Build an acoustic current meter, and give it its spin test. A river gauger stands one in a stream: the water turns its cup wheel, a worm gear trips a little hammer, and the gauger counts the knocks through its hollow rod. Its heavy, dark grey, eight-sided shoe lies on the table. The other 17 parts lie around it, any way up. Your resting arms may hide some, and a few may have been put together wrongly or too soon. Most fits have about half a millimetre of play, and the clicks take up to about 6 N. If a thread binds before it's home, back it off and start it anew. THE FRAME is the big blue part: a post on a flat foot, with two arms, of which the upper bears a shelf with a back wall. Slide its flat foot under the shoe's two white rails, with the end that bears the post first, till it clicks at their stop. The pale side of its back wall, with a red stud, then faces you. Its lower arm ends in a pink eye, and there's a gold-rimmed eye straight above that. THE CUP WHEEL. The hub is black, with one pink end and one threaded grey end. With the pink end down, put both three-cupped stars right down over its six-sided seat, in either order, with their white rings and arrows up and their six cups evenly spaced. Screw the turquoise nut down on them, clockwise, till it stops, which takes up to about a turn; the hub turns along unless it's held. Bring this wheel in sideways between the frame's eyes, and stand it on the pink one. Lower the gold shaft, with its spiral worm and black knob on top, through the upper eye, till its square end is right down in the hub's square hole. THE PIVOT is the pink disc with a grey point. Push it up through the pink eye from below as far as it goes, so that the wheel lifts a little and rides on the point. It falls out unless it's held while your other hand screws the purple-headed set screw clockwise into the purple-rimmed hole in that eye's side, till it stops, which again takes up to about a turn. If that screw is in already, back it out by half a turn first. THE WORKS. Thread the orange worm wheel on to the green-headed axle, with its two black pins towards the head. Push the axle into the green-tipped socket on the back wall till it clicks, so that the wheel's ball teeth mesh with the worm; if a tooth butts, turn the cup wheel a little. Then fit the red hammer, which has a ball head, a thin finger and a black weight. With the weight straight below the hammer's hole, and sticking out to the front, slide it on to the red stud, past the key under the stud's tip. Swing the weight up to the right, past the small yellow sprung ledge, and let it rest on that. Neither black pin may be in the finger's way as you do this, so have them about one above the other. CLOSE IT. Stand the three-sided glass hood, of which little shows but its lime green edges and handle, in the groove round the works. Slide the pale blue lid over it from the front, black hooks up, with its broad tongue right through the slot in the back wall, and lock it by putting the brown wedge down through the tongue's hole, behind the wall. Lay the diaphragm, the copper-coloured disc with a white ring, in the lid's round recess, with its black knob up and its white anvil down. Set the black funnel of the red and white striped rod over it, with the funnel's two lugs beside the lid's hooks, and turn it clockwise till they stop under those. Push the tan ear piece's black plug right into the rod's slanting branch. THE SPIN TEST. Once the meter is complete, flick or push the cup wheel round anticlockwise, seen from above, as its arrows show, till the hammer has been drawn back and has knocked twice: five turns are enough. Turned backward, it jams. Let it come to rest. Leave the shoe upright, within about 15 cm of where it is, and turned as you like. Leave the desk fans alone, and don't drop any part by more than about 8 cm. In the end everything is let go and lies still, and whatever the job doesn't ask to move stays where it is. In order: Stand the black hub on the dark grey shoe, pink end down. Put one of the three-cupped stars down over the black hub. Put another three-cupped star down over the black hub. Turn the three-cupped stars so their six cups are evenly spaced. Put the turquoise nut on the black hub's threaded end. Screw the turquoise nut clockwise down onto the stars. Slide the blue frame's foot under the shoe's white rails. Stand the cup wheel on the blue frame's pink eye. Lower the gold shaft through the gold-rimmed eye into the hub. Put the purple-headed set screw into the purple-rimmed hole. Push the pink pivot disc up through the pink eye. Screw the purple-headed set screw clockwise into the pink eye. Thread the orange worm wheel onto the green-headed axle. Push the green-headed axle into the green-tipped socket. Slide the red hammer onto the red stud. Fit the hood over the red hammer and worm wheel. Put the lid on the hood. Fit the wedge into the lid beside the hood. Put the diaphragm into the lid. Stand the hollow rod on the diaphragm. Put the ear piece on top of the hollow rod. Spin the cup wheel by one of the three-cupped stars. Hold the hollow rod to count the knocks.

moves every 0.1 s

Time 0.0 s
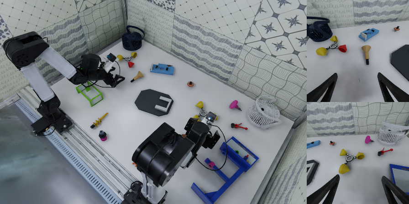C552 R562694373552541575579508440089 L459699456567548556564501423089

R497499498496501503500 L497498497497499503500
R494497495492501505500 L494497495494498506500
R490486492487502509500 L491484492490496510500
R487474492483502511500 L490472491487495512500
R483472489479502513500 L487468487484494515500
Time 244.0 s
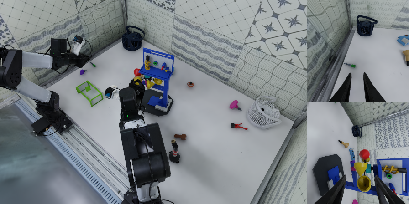C552 R486670405507522597524405520059 L414688475542551575587500451025

L485514496506502498500
L477523493505501498500
L484517495504502499500
L487513492505502498500
L488508490507502498500
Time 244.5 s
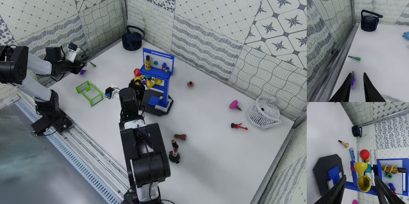C552 R486670405507522597524405520059 L406697472541549577589498454025

L486512487506501498500
L487512488505501499500
L493505492505503499500
L496501494505502500500
L497501494504502500500
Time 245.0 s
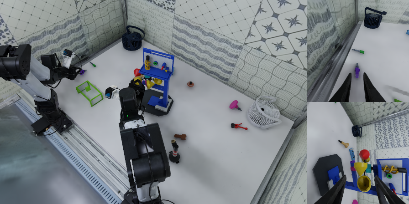C552 R486670405507522597524405520059 L400702468540546579590498456025

L498504492
L497506492501501500500
L498505492
L498505493501501499500
L497505492500500499500
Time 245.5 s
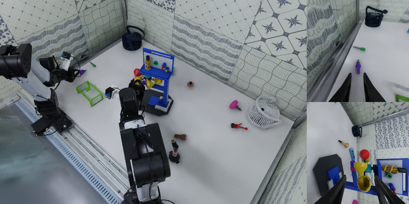C552 R486670405507522597524405520059 L398704466539546580590497457025

L499505493
L501502495
L502500497
L502500497
L502501496
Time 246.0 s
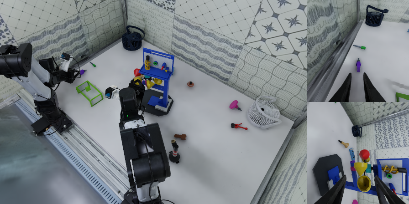C552 R486670405507522597524405520059 L398705465539546580591497458025

L501501497
L501500498
hold
hold
hold
L501501504501499501500
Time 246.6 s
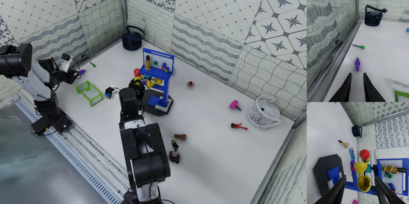C552 R486670405507522597524405520059 L398705465540546579590497457025

L502503509502499501500
L502508513502498501500
L503509516503498501500
L502503519505497501500
L500495519507497501500
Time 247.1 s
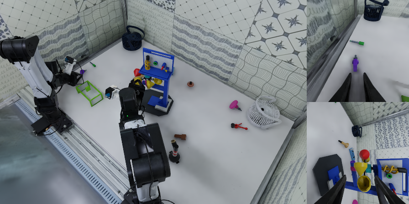C552 R486670405507522597524405520059 L400711466541548578589496456025

L499492520507497500500
L500494518505497500500
L501500515502497500500
L502501512
L501503509500498500500
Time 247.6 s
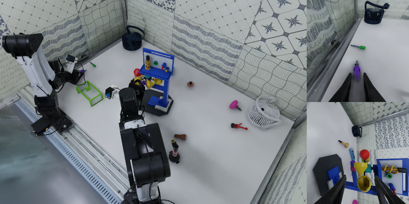C552 R486670405507522597524405520059 L401711470540545579590498455025

L500504507499498500500
L500503506
L500502505
L499501505
L499501505
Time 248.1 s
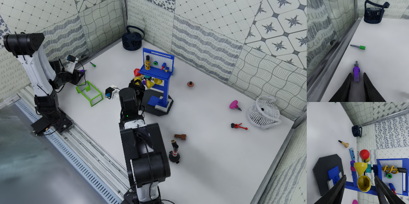C552 R486670405507522597524405520059 L401711470541546579589498455025

L498501505
L498501505
L499501504
L500502502
hold
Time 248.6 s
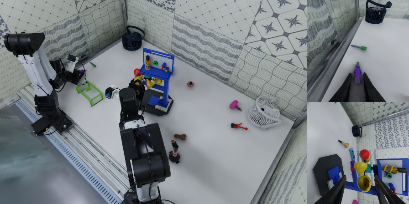C552 R486670405507522597524405520059 L401712471539546580590498457025

hold
hold
L500499500500500500475
L500499500500501500475
L500499500500501500492
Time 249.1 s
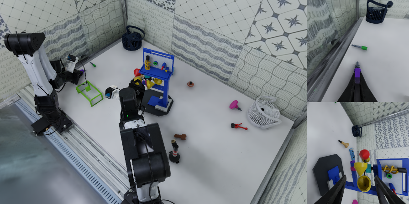C552 R486670405507522597524405520059 L401712472539546580590498457008

L500499500500501500493
L500500499500501499493
L501500498500501499493
L501500498
hold
